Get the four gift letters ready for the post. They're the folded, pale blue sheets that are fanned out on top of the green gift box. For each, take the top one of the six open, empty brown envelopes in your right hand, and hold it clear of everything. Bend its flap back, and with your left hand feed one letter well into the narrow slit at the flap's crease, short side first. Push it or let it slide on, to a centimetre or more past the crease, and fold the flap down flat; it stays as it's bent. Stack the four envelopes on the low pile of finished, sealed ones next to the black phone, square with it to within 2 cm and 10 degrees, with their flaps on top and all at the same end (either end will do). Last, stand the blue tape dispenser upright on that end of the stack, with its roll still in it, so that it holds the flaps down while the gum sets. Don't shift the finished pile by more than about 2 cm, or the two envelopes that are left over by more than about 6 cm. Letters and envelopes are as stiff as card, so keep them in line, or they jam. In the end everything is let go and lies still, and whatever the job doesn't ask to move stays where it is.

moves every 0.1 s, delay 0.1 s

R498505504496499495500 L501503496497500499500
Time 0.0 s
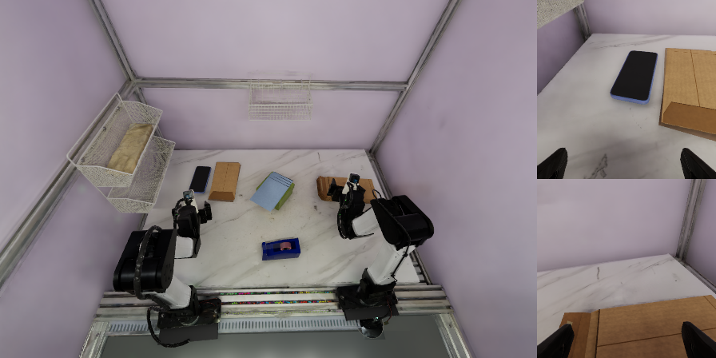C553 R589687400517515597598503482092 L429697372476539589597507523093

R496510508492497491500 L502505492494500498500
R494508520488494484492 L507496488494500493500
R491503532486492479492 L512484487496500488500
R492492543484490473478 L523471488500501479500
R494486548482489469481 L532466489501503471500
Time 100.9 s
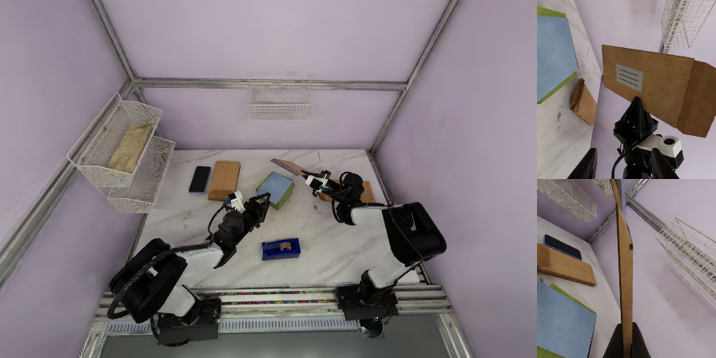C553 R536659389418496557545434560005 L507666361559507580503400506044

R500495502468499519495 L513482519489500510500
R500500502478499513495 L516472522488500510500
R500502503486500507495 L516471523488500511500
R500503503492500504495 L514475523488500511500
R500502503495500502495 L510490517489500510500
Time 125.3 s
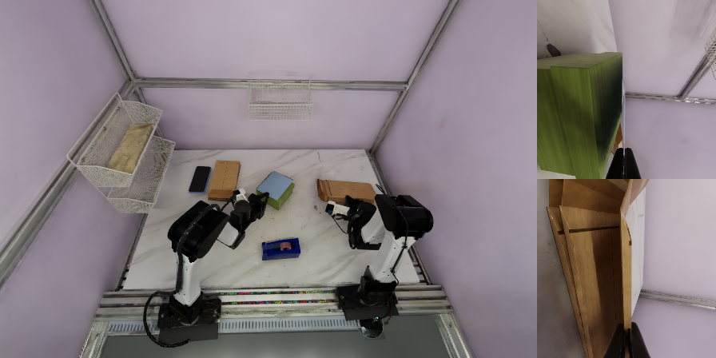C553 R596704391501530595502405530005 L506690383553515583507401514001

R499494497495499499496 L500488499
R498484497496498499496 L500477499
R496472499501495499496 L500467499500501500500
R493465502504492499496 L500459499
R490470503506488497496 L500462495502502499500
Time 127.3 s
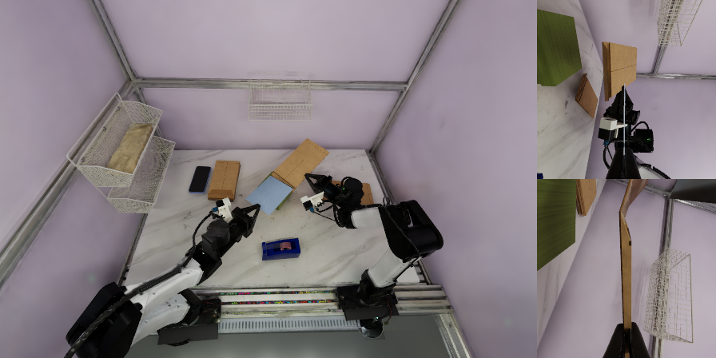C553 R542667392424502565480404479005 L498660349560508580504400507001

R490499492504491497496 L498511497497499502500
R493499494503494498496 L498509497
R495499497502495499496 L498507498
R496499498502496499496 L498506498
R496498498502496499496 L498504498
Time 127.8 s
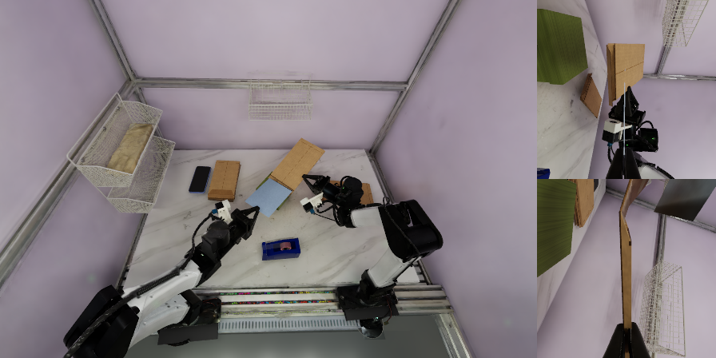C553 R540667390421502561480405477005 L498662349559511580505401509001

R496498499502497499496 L499502498
R497498499502498499496
hold
hold
hold
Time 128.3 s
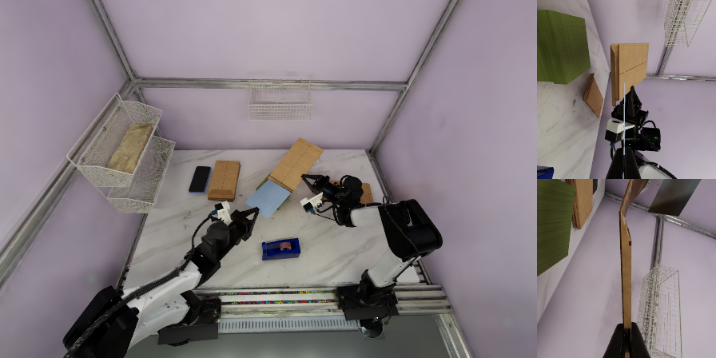C553 R539667390419501559480405475005 L497663348559511580506401510001

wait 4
R500500500499500501496
R501499499498500502496
R501499497495499504496
R501500496493499507496
R502500494489498510496
R503501493486498512496
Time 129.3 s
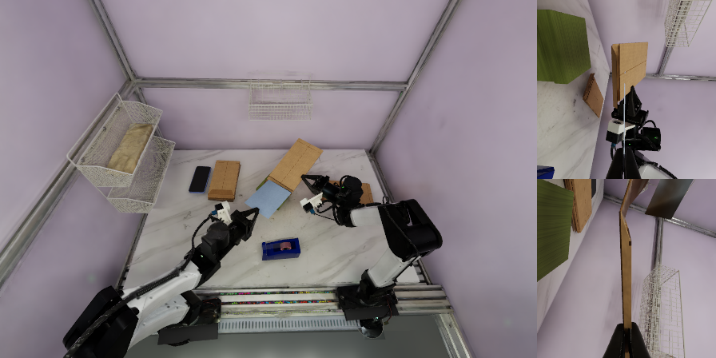C553 R539666389418501558484404479005 L497663348559512580506401510001

R504503493484498514496
R504505493482498514496
R503505494484498513496
R504503495486498512496
R504502496489499510496
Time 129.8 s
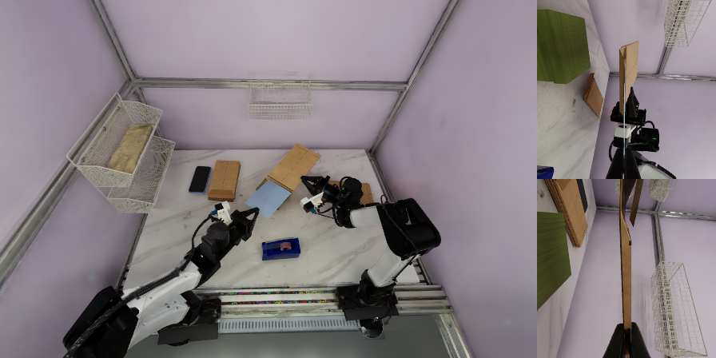C553 R538667388417499555498400495005 L497663348559511580506401510001

R505503497491500507496
R505502497494500505496
R505501497496500504496
R505501497497500503496
R505501497
